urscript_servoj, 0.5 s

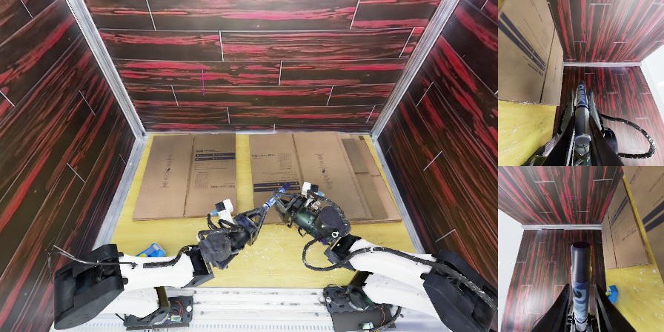R joints 41 63 15 48 -4 91, 256 -64 218, 71 71 0, -1 0 -100, 33. L joints -67 75 23 53 -22 -90, 209 -20 220, 71 -71 -1, 0 -1 100, 18. Camera -120 35 874, 61 -3 -79, -6 -100 -1
servoj([0.7127, 1.0954, 0.2694, 0.8374, -0.0749, 1.5841]) # right
rq_move(164) # right
servoj([-1.1667, 1.3101, 0.3967, 0.9165, -0.3833, -1.5636]) # left
rq_move(206) # left

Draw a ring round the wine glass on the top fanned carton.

servoj([0.6977, 0.9499, 0.2369, 0.6939, -0.3417, 1.5753]) # right
rq_move(157) # right
servoj([-1.1114, 1.1031, 0.3025, 0.7601, -0.0666, -1.5600]) # left
rq_move(255) # left
